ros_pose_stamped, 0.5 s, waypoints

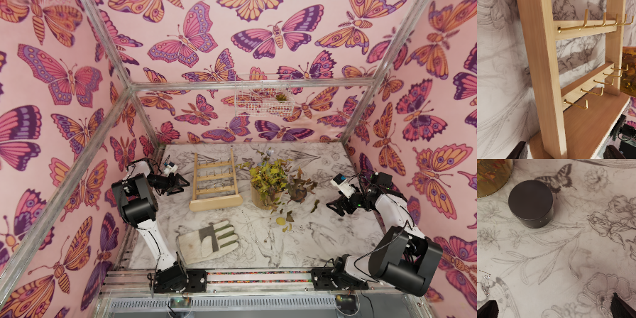R 279 -343 129, 47 39 -79, 63 -78 -1, 90. L 374 334 100, 15 -75 -64, 4 -64 76, 60. Camera -123 63 904, 64 1 -77, -1 -100 -2
right_pose: {position: {x: 0.2785, y: -0.3435, z: 0.1295}, orientation: {x: -0.892, y: -0.315, z: -0.304, w: 0.112}}
right_gripper: {position: 0.0903}
left_pose: {position: {x: 0.3744, y: 0.3341, z: 0.0998}, orientation: {x: 0.904, y: 0.050, z: 0.060, w: 0.419}}
left_gripper: {position: 0.0600}

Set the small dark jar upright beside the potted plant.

right_pose: {position: {x: 0.2768, y: -0.3418, z: 0.1353}, orientation: {x: -0.886, y: -0.319, z: -0.315, w: 0.119}}
right_gripper: {position: 0.0911}
left_pose: {position: {x: 0.3744, y: 0.3340, z: 0.0997}, orientation: {x: 0.904, y: 0.050, z: 0.060, w: 0.420}}
left_gripper: {position: 0.0605}
